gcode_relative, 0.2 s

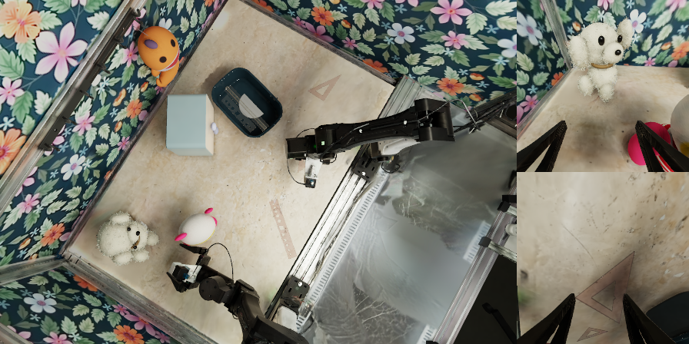R 193 -171 65, 2 0 -100, 92 39 2, 63. L 385 342 101, 95 13 -29, 12 -99 -3, 92. Camera 255 56 1088, 5 -9 -99, -86 -51 0

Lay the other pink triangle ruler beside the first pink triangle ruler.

T1 G91 G1 X14.5 Y-25.3 Z0.4 A0.2 B0.1 C-3.3 S58.1
T2 G91 G1 X0.0 Y0.0 Z0.0 A0.0 B0.0 C0.0 S92.0
